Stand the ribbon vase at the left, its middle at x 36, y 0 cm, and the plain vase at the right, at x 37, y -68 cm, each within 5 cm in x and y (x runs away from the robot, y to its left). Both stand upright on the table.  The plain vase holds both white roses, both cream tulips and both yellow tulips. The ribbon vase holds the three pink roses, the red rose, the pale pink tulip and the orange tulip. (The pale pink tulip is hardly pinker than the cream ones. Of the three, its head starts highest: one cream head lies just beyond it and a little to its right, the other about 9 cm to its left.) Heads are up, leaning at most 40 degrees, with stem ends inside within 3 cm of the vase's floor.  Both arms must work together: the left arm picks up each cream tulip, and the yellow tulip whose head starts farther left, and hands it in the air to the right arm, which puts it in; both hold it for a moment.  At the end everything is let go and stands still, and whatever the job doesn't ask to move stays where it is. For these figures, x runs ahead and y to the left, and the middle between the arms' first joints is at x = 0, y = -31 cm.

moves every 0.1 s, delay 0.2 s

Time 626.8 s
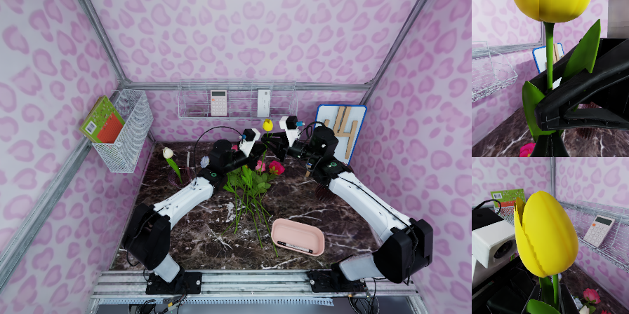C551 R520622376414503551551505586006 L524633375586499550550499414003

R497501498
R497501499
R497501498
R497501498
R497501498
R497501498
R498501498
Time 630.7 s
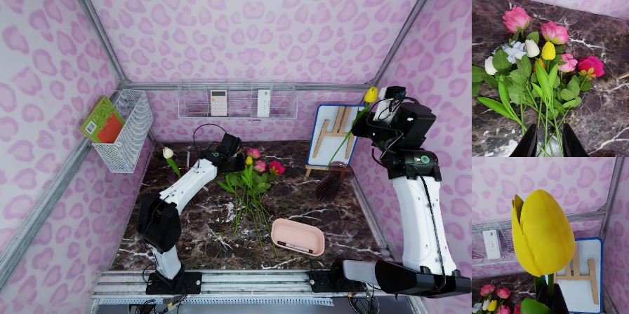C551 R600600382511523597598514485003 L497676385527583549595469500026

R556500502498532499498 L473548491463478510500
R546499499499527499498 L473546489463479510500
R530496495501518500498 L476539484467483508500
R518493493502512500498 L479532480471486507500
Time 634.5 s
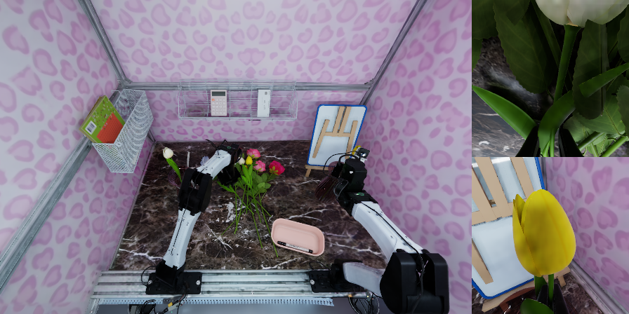C551 R612660377550529582585505447003 L487720384502600495590500544016

R497498498503500500498 L495494496
R497499498 L490487494501500501500
R497500498 L489475493502500502500
R498499498 L489463492503500503500
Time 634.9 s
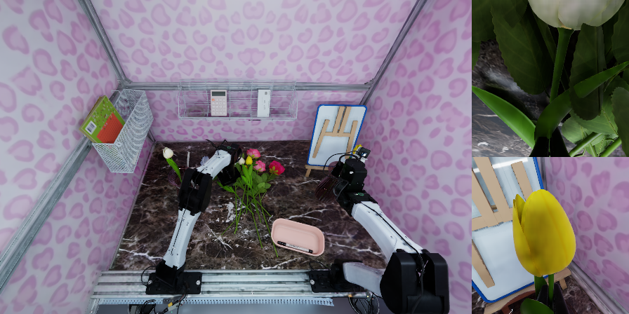C551 R612659377550527582584506447003 L487720384502600495590500543003

R499498499 L493459492503500502498
L497459491503500502498
L504467486
L509475482
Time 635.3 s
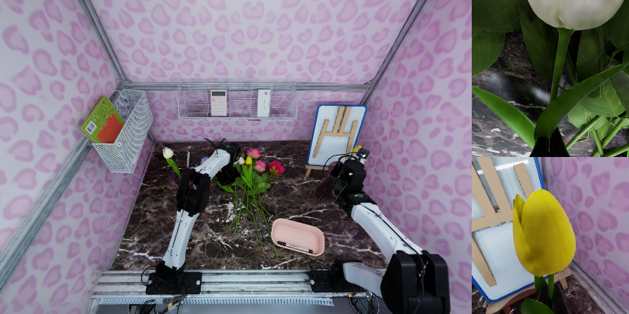C551 R611659377550526583584507447003 L485715382501600496590501543003

L509480484
L505484488
L499486496
L495486497502498500498
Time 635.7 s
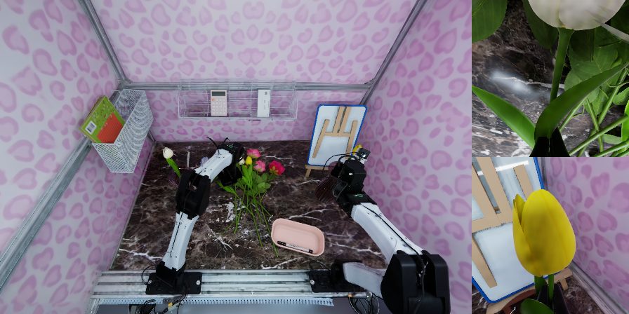C551 R611659377550526583584507447003 L489712378500600496591502541003

L495486498502498500498
L495486498502498500498
L496486500502498500498
L496490500
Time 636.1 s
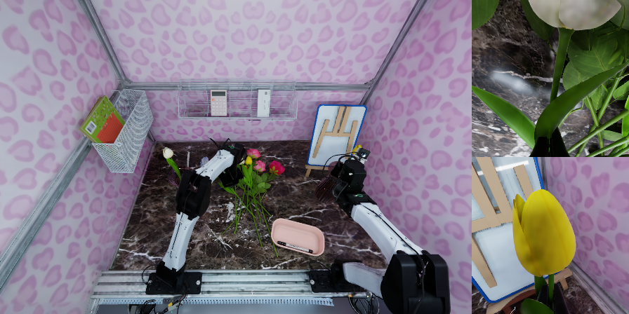C551 R611659377550526583584507447003 L489711377500600496591501542003

L496497499
L497502498
L499502499
L500502499
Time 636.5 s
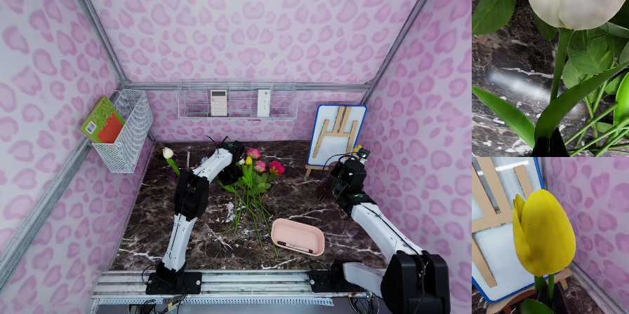C551 R611659377550526583584507447003 L488708378500600498590501543003

L500502499
L501502500
L501502500
L501502500
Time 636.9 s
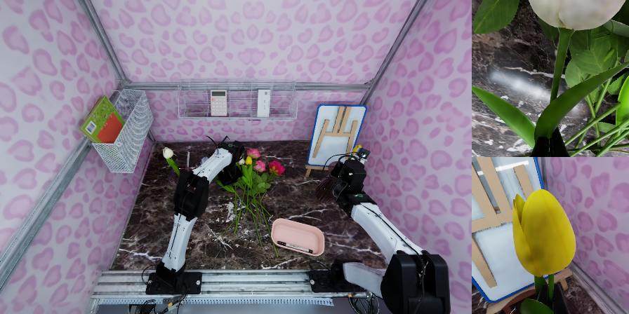C551 R611659377550526583584507447003 L488708377500600498590501543003

L501502500
L501502500
L501502500
hold
R500500500500499500525 L504495500504503499498
R501500500500499500525 L506489500509506498498
R500500500500499500518 L512476500517511497498
R500501500 L518459504525516494498
R494500489 L526446509532521492498
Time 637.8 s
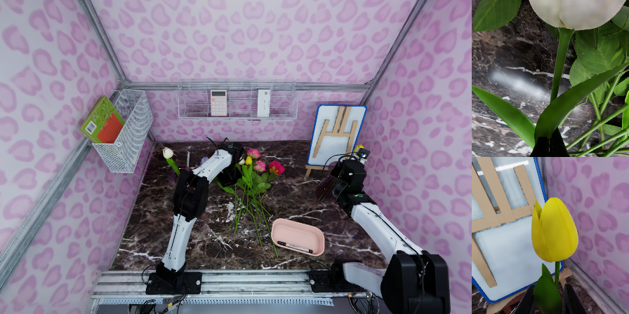C551 R611659377550526583584507447027 L487709375499600499591502542003

R487498479 L528443512536523491498
R477492469501497500500 L528446514536523491498
R471489464501495500500 L528449515536523491498
R465486469500488500506 L529448517536524491498
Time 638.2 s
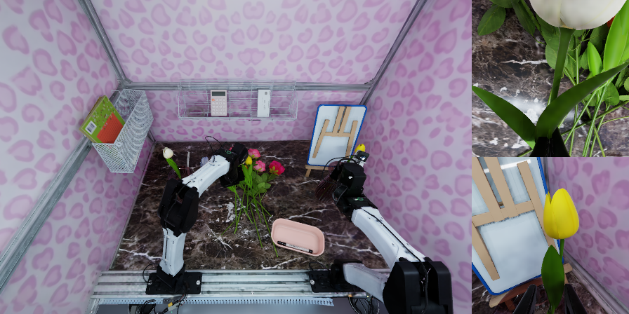C551 R607658372547525585586508450027 L492694373508596525597486521003

R460487475499482499506 L530446516537524491498
R456486485499475498506 L532442516538524490498
R450486492499469498500 L533440515538525490498
R448484498499465497500 L534437514539525489498
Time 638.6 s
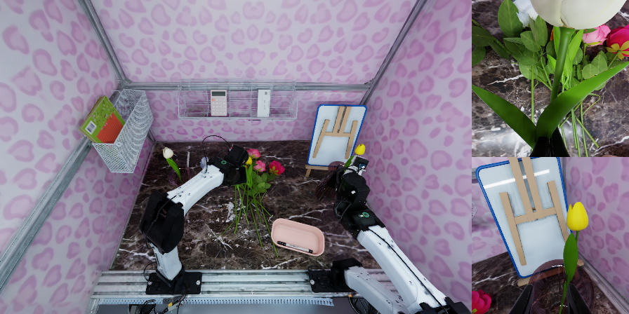C551 R595650363532520593593511466033 L498683373522585548597477495003

R444480500501463497500 L535436513539526488498
R442472502503461497500 L536434510539527488498
R441467501506460497500 L537431508539527487498
R441465501507459498500 L537428506539528487498
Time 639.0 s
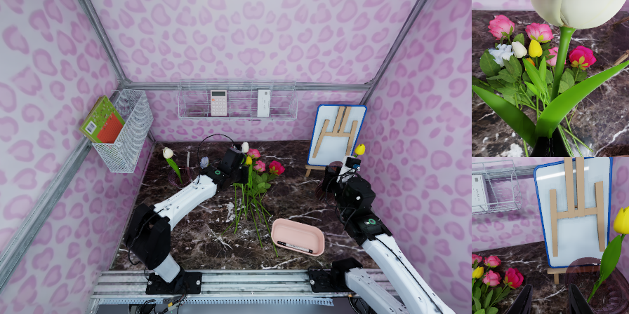C551 R581647362501521598599511497035 L504671375539566564592477468003

R442466501508459498500 L537426504539528486498
R444465502509460499500 L536425502540529486498
R444462501511460499500 L535425499540529486498
R444458499513459500500 L530425497540528486498
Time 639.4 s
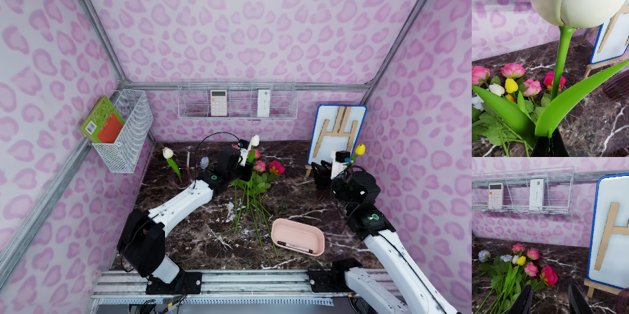C551 R565641363464518592593511534035 L513658376560544567579482441003

R446456498515460501500 L528427496539527486498
R448456497515461501500 L525438495535524488498
R451458495515462501500 L522448495530520490498
R459463494514468501500 L516459496523515492498
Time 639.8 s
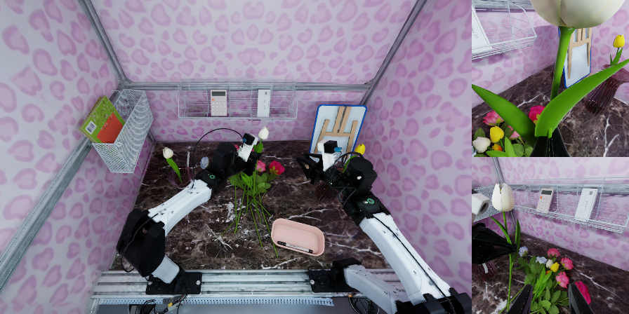C551 R550633365433512573574510566035 L520643376578518560562493422003

R467468493513473501500 L511462496518510493498
R478477492510482500500 L506467497515507494498
R486482493508488500500 L505471498513505495498
R492487494507493500500 L504475499512504496498
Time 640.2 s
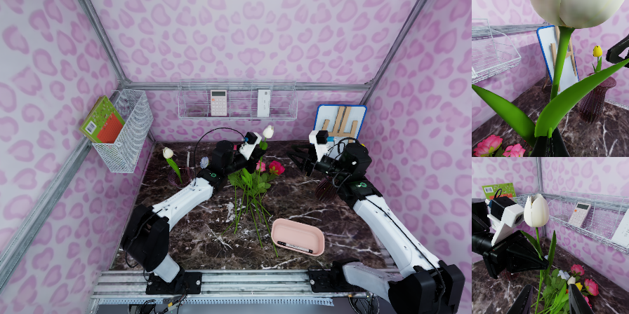C551 R540626365416505554555506584035 L523639376584510554554499416003

R494489497506495500500 L503476500511503496498
R496490499505497500500 L503479500509502496498
R496492500504498500500 L502485500507501497498
R497493500503498500500 L501491500504501498498
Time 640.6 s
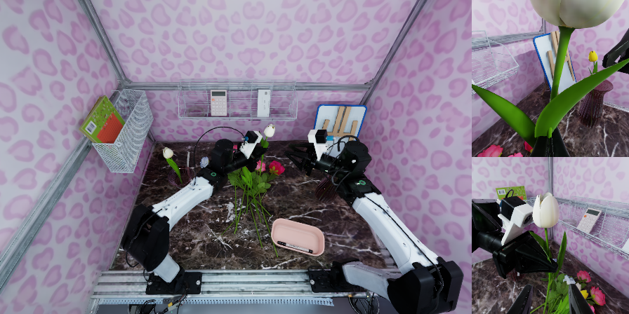C551 R539624364414503551551504586035 L524635376585505552552504414003

R498495500 L501497500
R499497501
R500499501
hold
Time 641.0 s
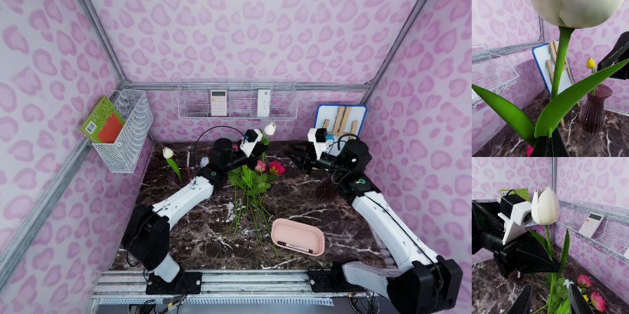C551 R538622364413502549549501587035 L525633375586501551551506414003

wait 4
R492501504503501498500
R484500508505501497500
R472500514509501495500
R468499520511502493500
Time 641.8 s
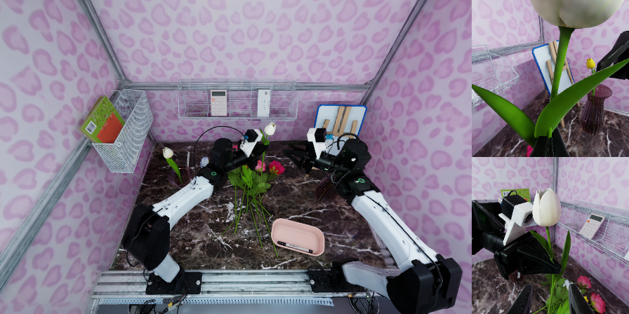C551 R535622364412502547547499588035 L525633375586501551551506414003

R471499522510504495500
R476498522508505496500
R481499520505506498500
R483498519503505499500
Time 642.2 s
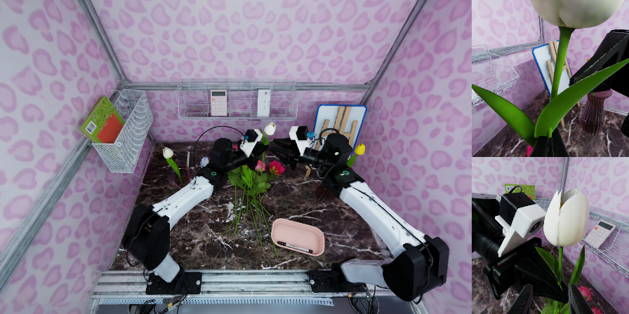C551 R524623368411503545544490589035 L525633375586501551551506414003

R486498516502505500500
R489498514502504500500
R495498509501504500500
R499498506501503500500
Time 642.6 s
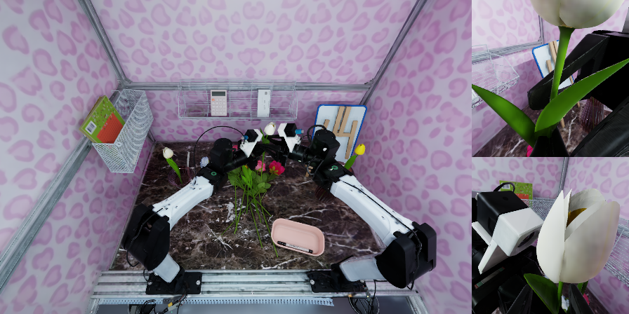C551 R518623372411503546546488588035 L525633375586501551551506414003

R501498504501503500500
R501498504
R501499504501503500491
R501500503501502500491
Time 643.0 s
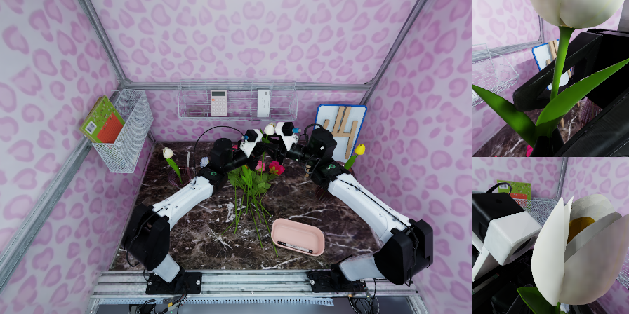C551 R517623373412503547546487588035 L525633375586502551551506414003

R501500503500502500484
R501500502500501500489
R500501501500501500479
R500501501500500500484
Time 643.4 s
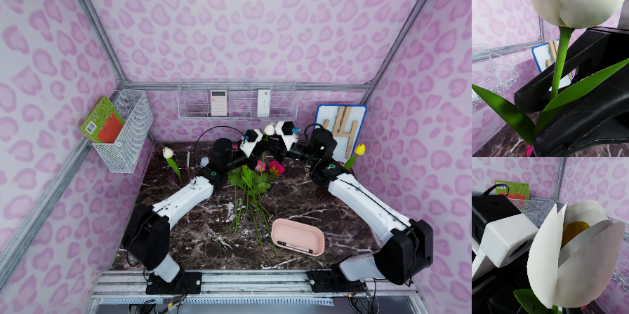C551 R518622374413503549548486587016 L525633375586502551551506414003

R500501500500500500495
R499502499
R499502499
R499501499
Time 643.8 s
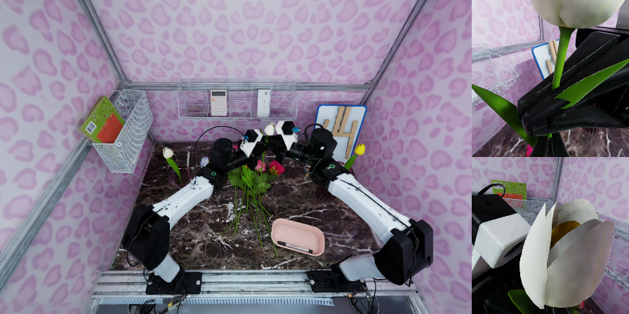C551 R518622374413502550549486586002 L524633375586502551551506414003

R499502499
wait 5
L500499500500500500525
L500498500500500500525
L500499500500500500518
R500502500 L500500500
R501503500 L490498494
R501502500 L479497488
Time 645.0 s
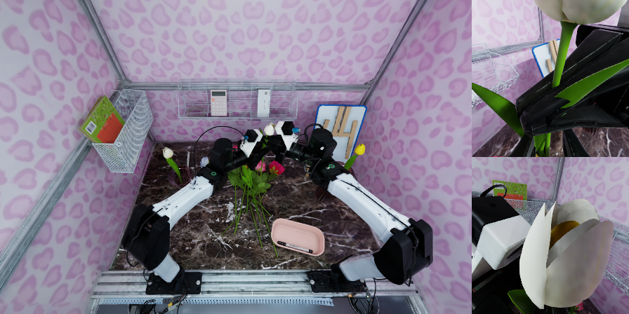C551 R518622374413502549549485586002 L524633376586502551551506414027

R511501495498501500498 L463499479499499501500
R522499491498502500498 L452497470498499502500
R544490488497507500498 L445507464494497507500
R563476486497513500498 L442521462489496512500
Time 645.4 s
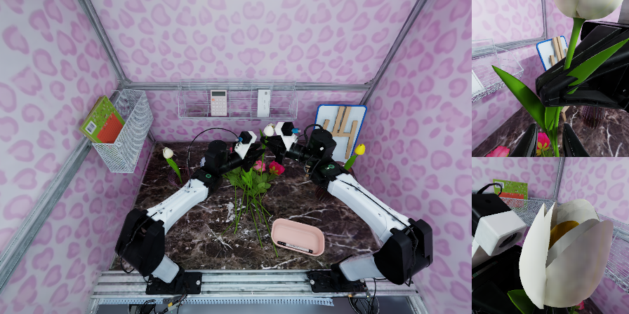C551 R518625374413504549548486587002 L515634373584504554554505416027

R575464490496519499498 L444543464482494518500
R577465494494523498498 L446559467477493523500
R576469504491527497498 L450571470474492526500
R576472510489530496498 L450577470472491527500
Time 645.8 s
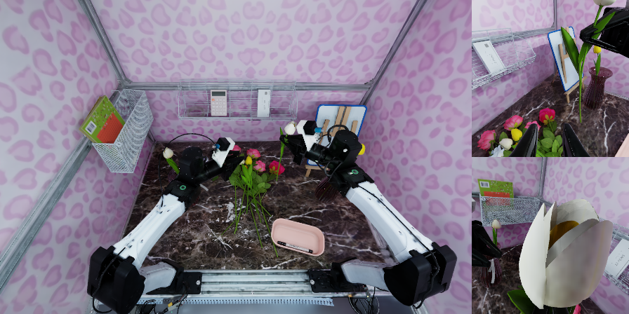C551 R540615372423504563562486577002 L496636363578518560561503421027

R576476513489533496498 L451576471472491527500
R577479514489535496498 L451573471473491527500
R576487517489536496498 L460560474478494523500
R576492520489537496498 L468547476482496519500
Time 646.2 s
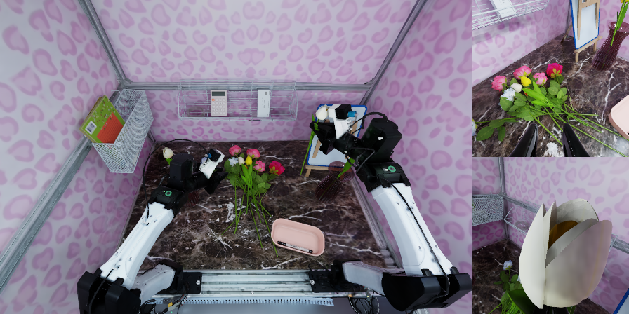C551 R562603376445509583582488556002 L481655357563550560569499428027

R577497521490538496498 L480529482489499512500
R577498519491539496498 L489517487494500508500
R576499517494539496498 L494509491498501504500
R575499515496538495498 L497506493499501503500
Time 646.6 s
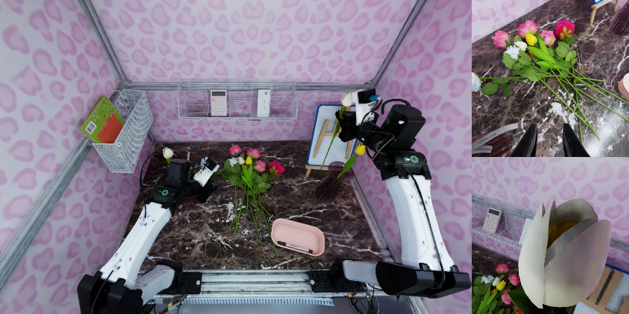C551 R583600384476518595596488526002 L474665352552566553573498432027

R564500510498532496498 L498504494
R554498507499527496498 L499504494
R536494500500519498498 L499503495
R523489496502512498498 L500503497
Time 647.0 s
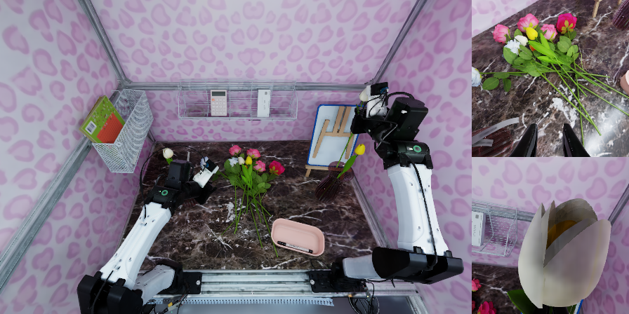C551 R600604390506524597599484497002 L473666352551568553573499432027

R515487493503508499498 L501502498
R511488493503506499498 L501502499
R510488493503505500498
R509488493503505500498
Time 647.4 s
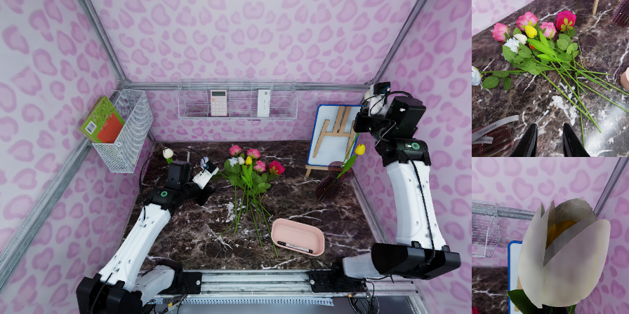C551 R604604391513525596598483491002 L473666351551568553572499431027

R508488494503504500498
R504490495502503500498
R502493496
R500497497
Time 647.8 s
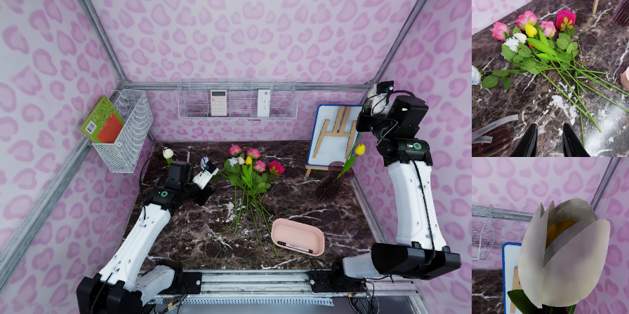C551 R606602390517523596597482487002 L473667351551568553572499431027

R499500498
R499501499
hold
hold
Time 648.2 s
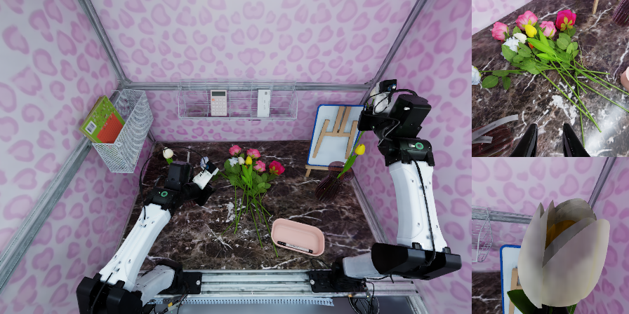C551 R606601390518523596597482486002 L473667351551568553572499431027

hold
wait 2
R499512498
R498525496501499501498
R498543495
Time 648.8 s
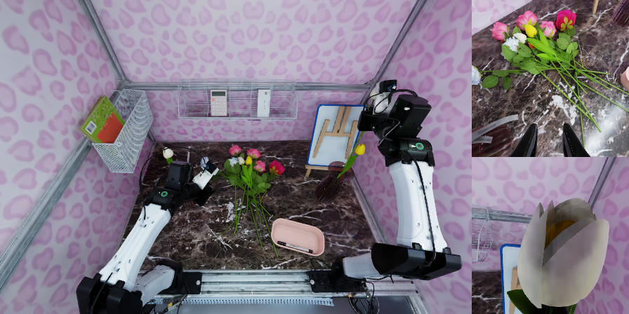C551 R606601389518523596597483486002 L473667351551568553572499431027

R497550498503500502498
R498555499504500501498
R499556499506500501498
R500556497507500500498
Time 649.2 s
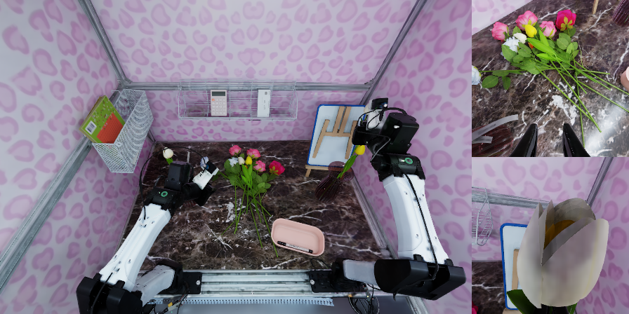C551 R606620385518527595598484486002 L473667351551568553572499431027

R500560496506500500498
R499558496506499499498
R499554496507499499498
R499540497507499499498
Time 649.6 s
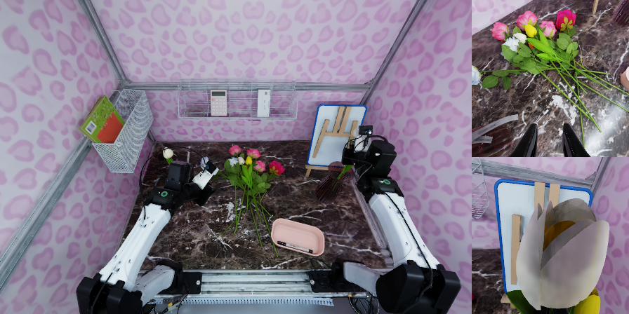C551 R606643382518528594598485486002 L473667351551568553572499431027

R499527499508499499498
R499517500507499499498
R499516499506499499498
R499510500505499499498
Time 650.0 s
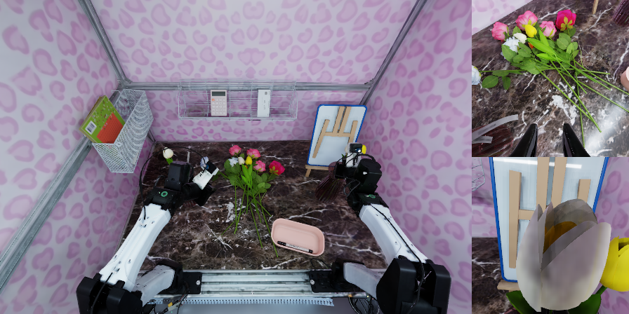C551 R605657380518526595598485485002 L473667351551568553572499431027

R499506501504499500498
R499502502
R499504502
R499507501
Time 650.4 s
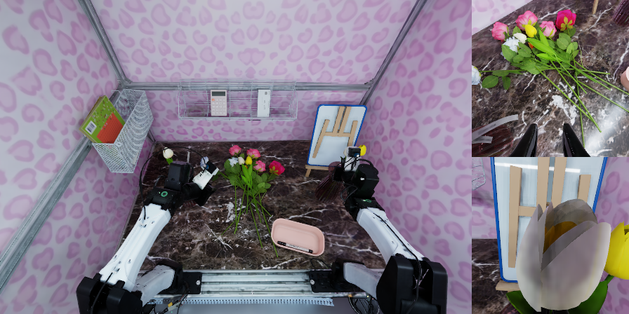C551 R605658380518522596598485485002 L473667351551568553572499431027

R499508501
R499509501
R500507501
R500505501
